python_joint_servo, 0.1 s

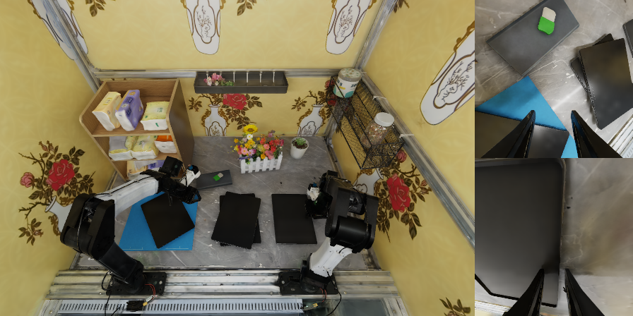R joints -19 98 54 -50 -7 -18, 251 -374 15, -2 13 -99, -2 -99 -13, 29. L joints -20 94 60 -35 20 7, 317 132 77, 19 -44 -88, -52 -80 29, 52. Camera -136 -64 882, 64 1 -77, 0 -100 -1
right.servo_j([-0.333, 1.706, 0.939, -0.869, -0.123, -0.315])
right.gripper.move(0.029)
left.servo_j([-0.352, 1.648, 1.040, -0.612, 0.357, 0.118])
left.gripper.move(0.052)

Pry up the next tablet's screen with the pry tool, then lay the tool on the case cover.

right.servo_j([-0.327, 1.705, 0.942, -0.863, -0.126, -0.325])
right.gripper.move(0.030)
left.servo_j([-0.447, 1.795, 1.233, -0.609, 0.178, 0.246])
